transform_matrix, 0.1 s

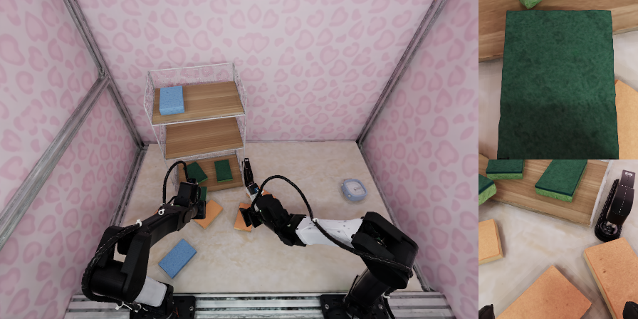R 325 11 102, 71 43 -56, 53 -85 2, 87. L 341 234 50, 55 -4 -84, -3 -100 3, 55. Camera -113 57 894, 64 0 -77, -1 -100 -1
right matrix: 0.466 0.530 0.708 0.325 0.312 -0.848 0.429 0.011 0.828 0.021 -0.561 0.102; gripper: 0.087
left matrix: 0.837 -0.034 0.546 0.341 -0.015 -0.999 -0.040 0.234 0.546 0.025 -0.837 0.050; gripper: 0.055

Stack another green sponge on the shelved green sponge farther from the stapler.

right matrix: 0.366 0.615 0.698 0.330 0.287 -0.788 0.545 -0.006 0.885 0.001 -0.465 0.122; gripper: 0.088
left matrix: 0.763 0.129 0.634 0.387 0.103 -0.992 0.077 0.240 0.639 0.007 -0.769 0.067; gripper: 0.015
